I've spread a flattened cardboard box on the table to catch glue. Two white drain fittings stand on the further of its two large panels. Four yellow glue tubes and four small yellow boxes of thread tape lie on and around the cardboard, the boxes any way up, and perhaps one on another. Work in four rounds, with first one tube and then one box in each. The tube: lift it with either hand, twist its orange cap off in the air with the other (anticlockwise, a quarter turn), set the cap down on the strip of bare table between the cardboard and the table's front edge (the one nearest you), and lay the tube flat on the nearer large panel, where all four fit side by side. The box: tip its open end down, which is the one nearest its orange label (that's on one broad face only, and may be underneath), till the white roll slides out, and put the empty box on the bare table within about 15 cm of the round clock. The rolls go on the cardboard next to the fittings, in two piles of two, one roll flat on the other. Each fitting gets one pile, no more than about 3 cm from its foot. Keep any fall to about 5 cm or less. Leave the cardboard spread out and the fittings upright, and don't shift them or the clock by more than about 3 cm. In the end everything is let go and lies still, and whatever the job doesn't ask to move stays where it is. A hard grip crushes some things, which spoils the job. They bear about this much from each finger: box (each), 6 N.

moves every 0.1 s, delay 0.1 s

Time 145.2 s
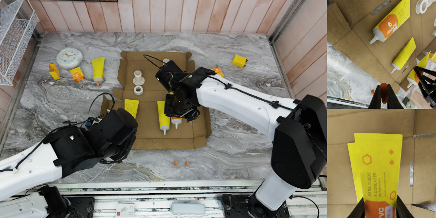C562 R518661325495598520600506494041 L480653298528588538545453576010

R519515502506495494490 L473524461472512522490
R515516502505496495490 L472523461472512522490
R512517502503498495504 L469528461474510522490
R512517502501499495500 L468530463477508521490
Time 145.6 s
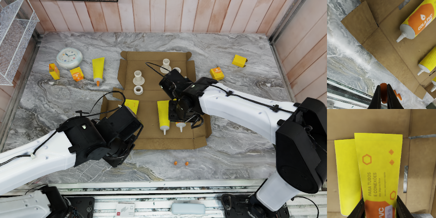C562 R521665325497597524600504499040 L477658291518597519558474578010

R511514501500500495490 L470524469481506517490
R512516499499500495490 L474522475486504514490
R514519498499500494490 L477523479488503512490
R514522497498500494490 L478525481490502511490
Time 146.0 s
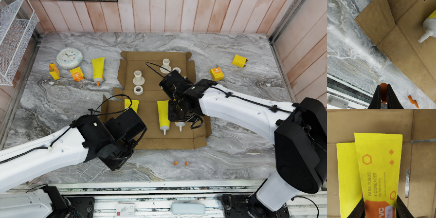C562 R520666326495596526600505499041 L475664287510599509563487576010

R514522497498500494504 L480523483491502510490
R514522497498500494490 L482519485492501509490
R514521497498500494493 L482517486492501508490
R514518497498501494493 L482517485492501508490
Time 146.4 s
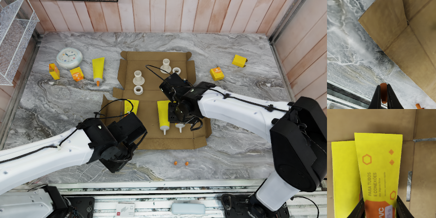C562 R520669326496596526600505500041 L475669286509599507565489576010

R514515497498501494493 L481517485492501509490
R514514497498501494490 L481517485492500509490
R514514496498501494490 L480516485492500509490
R514514496498501494490 L480514484492500509490
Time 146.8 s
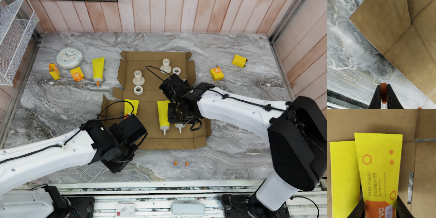C562 R520670326496596526600504500041 L475672286509599507565489575010

R513512496497501495490 L480511484492500509490
R508507498498500497490 L478510484492500510490
R505502499 L477509483492500511490
R503500499500500499504 L476509482491500511490
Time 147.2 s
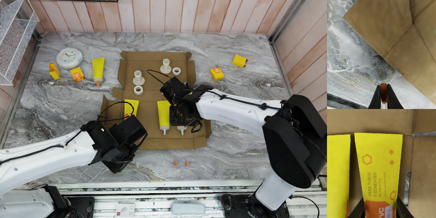C562 R523673325499597525600501500040 L475672287510599507565488575010

R502500498 L476509483491500511490
R501499499500500499490 L477509483492500511490
L477509483492500511490
L477509483492500511490
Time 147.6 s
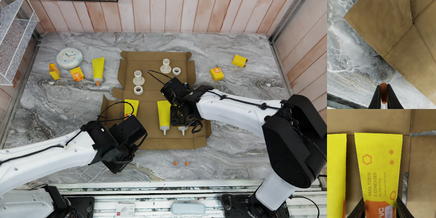C562 R523673325500597525600500500041 L475673286510599507565488575010

L479507485492500510490
L482504487494500508490
L486502490496500506490
R499498501500500501504 L490500493497500504490
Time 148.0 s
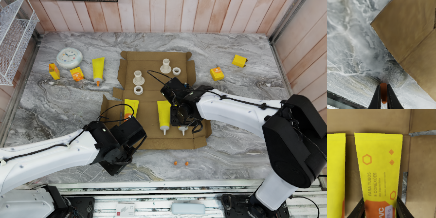C562 R524673325501597525600499500041 L471675284504600502565496576010

R499498501500500501490 L494499496498500503490
R498498501500500501493 L497499499
R498498500500500501493
R498498501500500501493 L501499502
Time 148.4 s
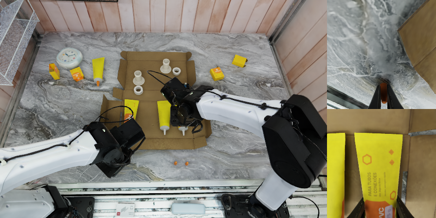C562 R524673325501597524600499500041 L469675282500600500565500576010

R498498501 L502499502
R498498501 L502499502
R498499501 L502499502
R498499501 L502499502
R497498501 L502499502
R498498501 L502499502
R498499501 L502499502
L502499502
L502499501
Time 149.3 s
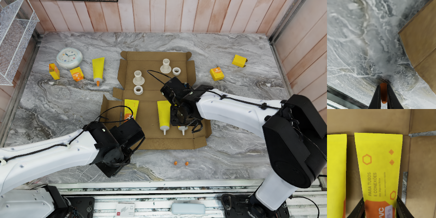C562 R523673325501597524600499500041 L468675282500600500565500576010

R499500499500500500524 L503499501501500499524
R500500499500500500524 L503499501501500499524
R500500500500500500515 L502499501501500499519
L502499501
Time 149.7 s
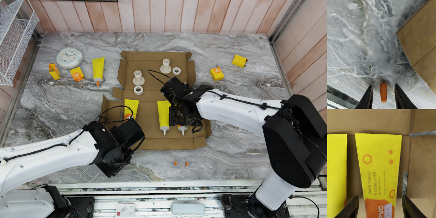C562 R523673325500597524600500500063 L469675282500600500565500576033

L502499501
hold
R498491502501500501500
R495481505503500502500
R496474505503500503500 L503491502501500498500
R498469503503500502500 L506483505503500497500
R501467503 L505476504502500497500
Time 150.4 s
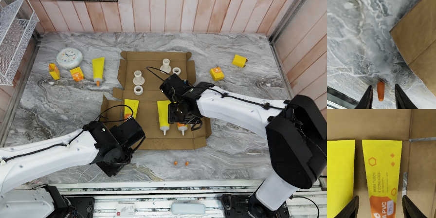C562 R522669327499597526600501500063 L470674283502600501565498576033

R503467503502499500500 L501475500
R507472512504499500509 L496473496
R509476518506498500509 L493470493498500503500
R513481529509497500505 L492469492498500503500
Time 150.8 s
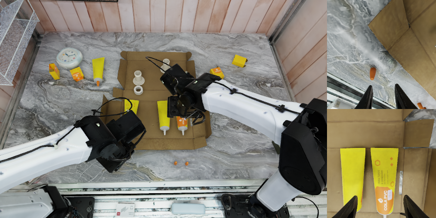C562 R522660330497596529600503500071 L472664286506600505565492576033

R515484536512495500500 L491470491497500503500
R518489538514494499500 L490478491497500504500
R520492539515493498500 L490484491496500504500
R521493538516492499500 L489498490495500505500
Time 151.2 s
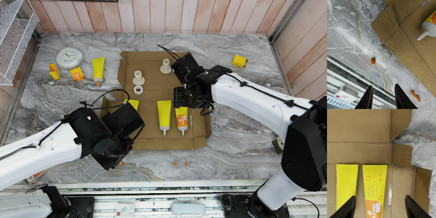C562 R528657340496593536600503503071 L472655285506600505565493576033

R522494538516492499500 L489508490495500505500
R523493539517492500500 L491509491496500504500
R522491540518492501500 L492509492496500504500
R521490539519491502500 L493508492496500504500
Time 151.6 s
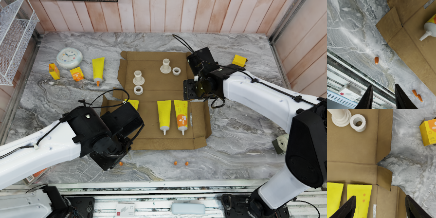C562 R537658349496589545600501507071 L471655285504600504565494576033

R520489539519490502500 L493508492496500504500
R520492538519490503500 L493508492496500504500
R521495537519489503500 L493508493496500504500
R522498535519489503500 L493508493497500503500
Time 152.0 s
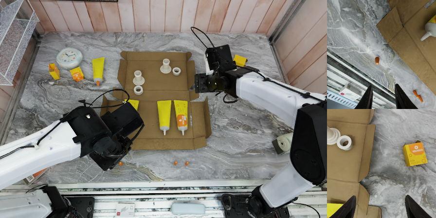C562 R548658360492582557599500513071 L470656284503600503565496576033

R522500534519489504500 L495506495497500502500
R519501531519489504500 L497502497
R516503527518489504500
R511504521516490503500
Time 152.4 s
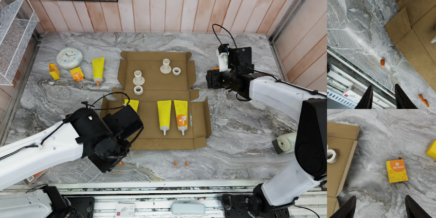C562 R558659368488574566598501517071 L469657283501600501565499576033

R509504518515490503500
R505503516514491503500
R503504514512492503500
R501505511510494502500
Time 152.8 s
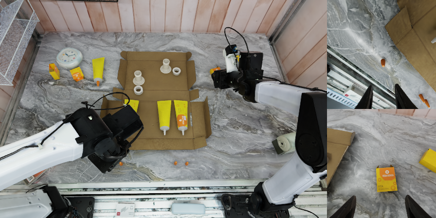C562 R563661372481566573597501524071 L469657283501600500565499576033

R501506509509495502500
R500506508508495501500
R500507507507496501500
R500507506506496501500
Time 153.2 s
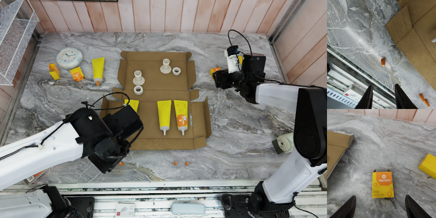C562 R565662375479562576596500526071 L469657283501600500565499576033

R499508505506497501500
R498507506505497501500
R497506507505498501500
R497505504504498501500
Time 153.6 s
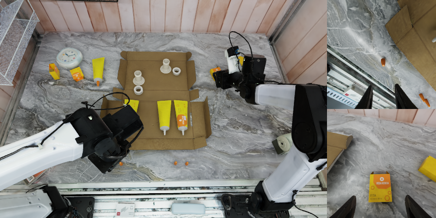C562 R565664376478560577596500528071 L469657283501600500565499576033

R498504502504498501500
R498502501504498501500
R498503501503499501500
R498504500
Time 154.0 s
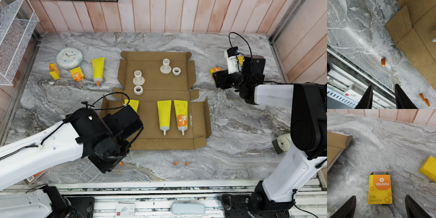C562 R565664377477559577596500528071 L469657283501600500565499576033

R498504500
R498504500
R498504500
R498504499
R499503500
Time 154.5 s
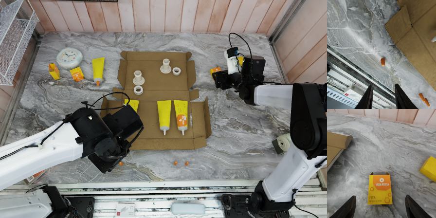C562 R565665376477559578596500528072 L469657283501600500565499576033

hold
R500498501
hold
hold
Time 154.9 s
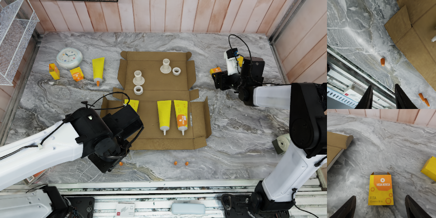C562 R565665377476558578596500529072 L469657283501600500565499576033

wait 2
R499500504501499499500
R499501508
R498505510
R497507512
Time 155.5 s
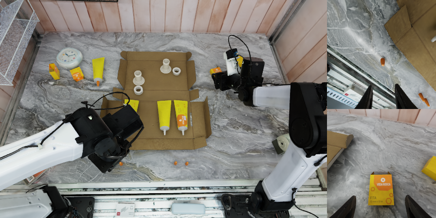C562 R565667377476558578596500529072 L469657283501600500565499576033

R497503514503499500500
R498499515505500500500
R498496515505500500500
R498496515505500500500
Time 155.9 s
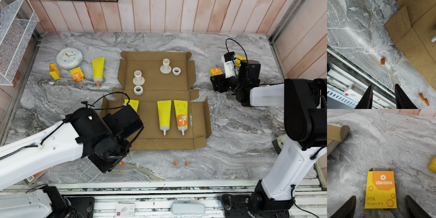C562 R565672377476559577596501529072 L469657283501600500565499576033

R499496515504500500500
R499497515504500500500
R498497514504500500500
R498497513503500500500
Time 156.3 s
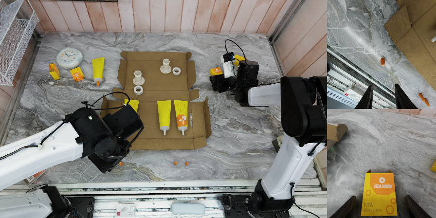C562 R564674379476559577596501529072 L469657283501600500565499576033

R498497509503500500490
R499498506501500500490
R499500503500500500495
R499500503500500500483
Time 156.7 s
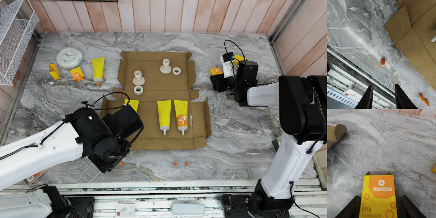C562 R564674380476558578596500529062 L469657283501600500565499576033

R499500503500500500483
R499500503500500500491
R499500503
R499500503
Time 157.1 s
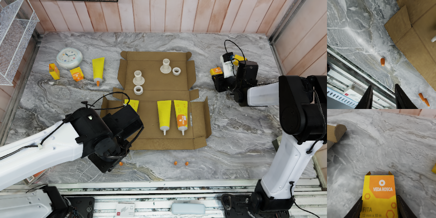C562 R564674380476558578596500529046 L469657283501600500565499576033

R499500503
R499500503
R499500502
hold
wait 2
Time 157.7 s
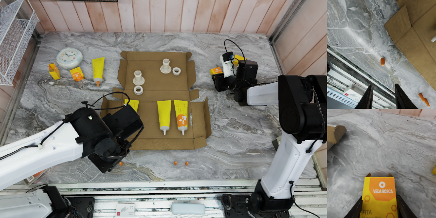C562 R564674381476558578596500529046 L469657283501600500565499576033

R500500500500500499495
R500500500500500499495
hold
hold
hold
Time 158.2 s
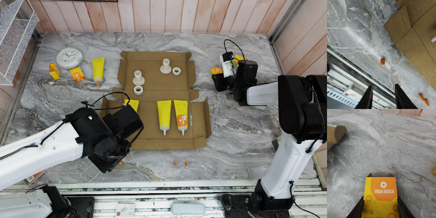C562 R564674381476558578596500529042 L469657283501600500565499576033

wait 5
R500493499502500501500
R500486498504500502500
R498477497508501503500
R498468497511502504500
R492458495513504504500
R486448496515506505500
R479445494513509505500
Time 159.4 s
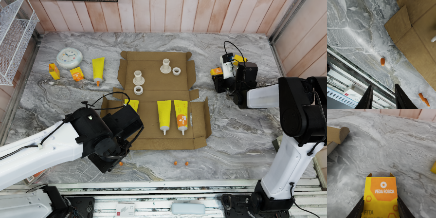C562 R562670378477554581596499528042 L469657283501600500565499576033

R476449491510511505500
R475455488508514504500
R476463485505517504500
R477470484504519504500
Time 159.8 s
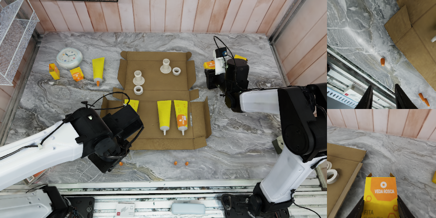C562 R551659377481547586597498523042 L469657283501600500565499576033

R478473484503521504500
R479483484502522504500
R479489485502523503500
R479488488504524504500
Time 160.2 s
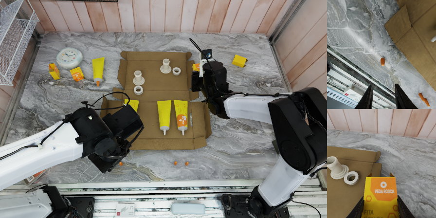C562 R537656370494549587600496509042 L469657283501600500565499576033

R479489489505524504500
R480498488504524503500
R481506486503524502500
R483511486502523502500
